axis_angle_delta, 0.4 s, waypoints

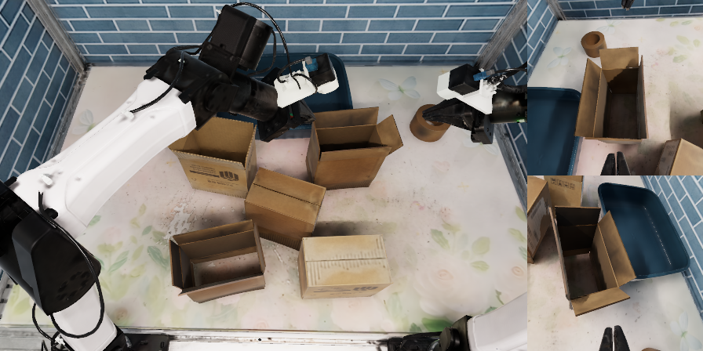R 383 -271 240, 33 73 -60, 94 -19 28, 0. L 367 -49 251, 20 -76 -62, -98 -15 -13, 0. Camera -2 10 715, 48 3 -88, 2 -100 -2

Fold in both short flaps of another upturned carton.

right position: -0.2 0.7 0.5; rotation: 0.87 -0.02 0.49 2.9
left position: 0.4 0.0 -0.9; rotation: 0.16 0.90 0.39 0.9
